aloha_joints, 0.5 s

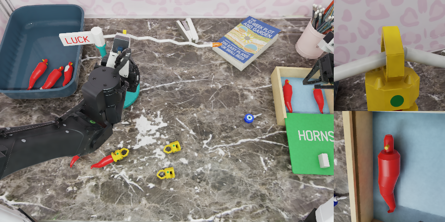R joints -24 123 107 -76 -24 -21, 406 -398 102, 12 40 -91, -1 -92 -40, 38. L joints -34 95 42 44 -31 9, 429 122 188, 99 -4 -14, -7 -97 -22, 31. Camera -2 3 716, 46 1 -89, 1 -100 0
[-0.599, 1.657, 0.738, 0.770, -0.543, 0.160, 0.34, -0.411, 2.144, 1.871, -1.332, -0.415, -0.371, 0.43]

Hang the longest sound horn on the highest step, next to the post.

[-0.582, 1.803, 0.704, 1.111, -0.507, 0.040, 0.00, -0.411, 2.144, 1.871, -1.332, -0.415, -0.371, 0.43]
